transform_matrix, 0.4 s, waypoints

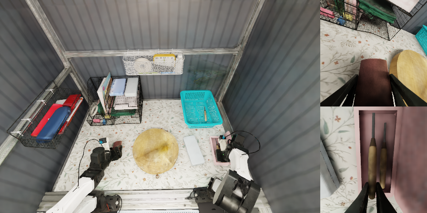R 180 -410 47, 27 -3 -96, -13 -99 0, 14. L 283 242 84, 81 -19 -55, -1 -95 32, 66. Camera -100 -36 899, 65 -3 -76, -8 -100 -3
right matrix: 0.955 -0.132 0.266 0.180 -0.128 -0.991 -0.032 -0.410 0.268 -0.003 -0.963 0.047; gripper: 0.014
left matrix: 0.583 -0.006 0.813 0.283 0.258 -0.947 -0.192 0.242 0.771 0.322 -0.550 0.084; gripper: 0.066

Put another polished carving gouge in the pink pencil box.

right matrix: 0.955 -0.128 0.268 0.183 -0.126 -0.992 -0.027 -0.410 0.270 -0.008 -0.963 0.025; gripper: 0.000
left matrix: 0.584 -0.006 0.812 0.282 0.258 -0.947 -0.192 0.242 0.770 0.321 -0.552 0.084; gripper: 0.050
